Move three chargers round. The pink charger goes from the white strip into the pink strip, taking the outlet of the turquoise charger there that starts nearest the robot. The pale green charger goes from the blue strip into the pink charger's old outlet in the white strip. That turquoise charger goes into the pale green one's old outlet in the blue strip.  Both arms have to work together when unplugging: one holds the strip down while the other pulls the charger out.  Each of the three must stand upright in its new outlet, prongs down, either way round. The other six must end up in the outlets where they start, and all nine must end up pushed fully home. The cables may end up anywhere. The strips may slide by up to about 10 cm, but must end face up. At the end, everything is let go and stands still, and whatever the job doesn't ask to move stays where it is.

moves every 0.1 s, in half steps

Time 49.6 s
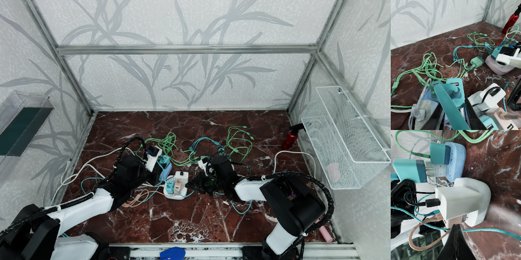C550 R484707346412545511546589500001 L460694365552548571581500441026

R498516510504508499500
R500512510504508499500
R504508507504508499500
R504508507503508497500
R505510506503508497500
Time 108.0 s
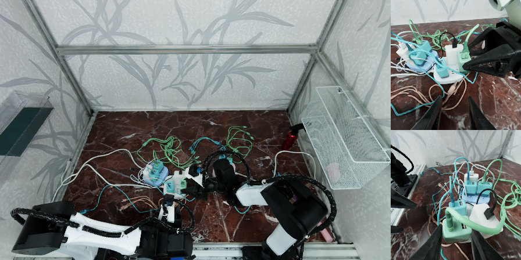C550 R482701342407536512515506599042 L473701323514549586599501484040

R480474504514494520490
R483470501512494518490
R483466501513494516490
R484462500513494516490
R487462500511494514490
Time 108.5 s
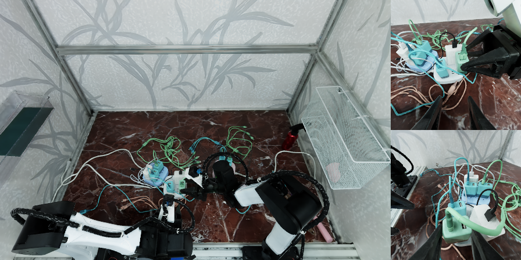C550 R481702343406533512515505599042 L473701323514549586599501484040

R487464500510494512490
R487468500510496512490
R488470502509496511490
R491474502508498509490
R494484502505498506490
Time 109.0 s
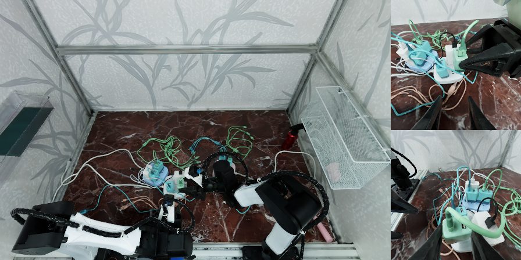C550 R480699342405528511513503599042 L473701323514549586599501484040

R497490503
R498496501
hold
hold
hold
R495508507500504497490
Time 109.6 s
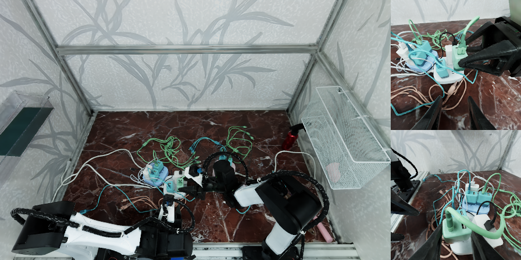C550 R479698342404527511512501599042 L473701323514549586599501484040

R489514512502506496490
R490514513502506496490
R491512520503508495490
R491508523505508496490
R491508523506508498490
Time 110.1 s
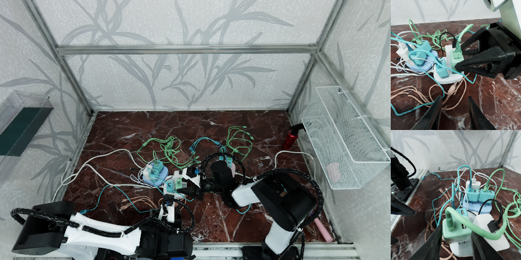C550 R478700343405529511512502599042 L473701323514549586599501484040

R492514519506508498490
R494514518506508498490
R494512518506506498490
R495508517506506501490
R497502518506506501490
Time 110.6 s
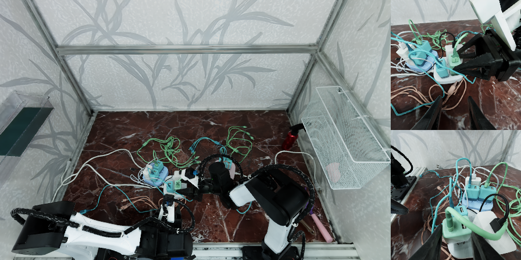C550 R477704343405530512513502599042 L473701323514549586599501484040

R497498515506506501490
R499494514506506501490
R499496514504506499490
R499496514504506499490
R499496511
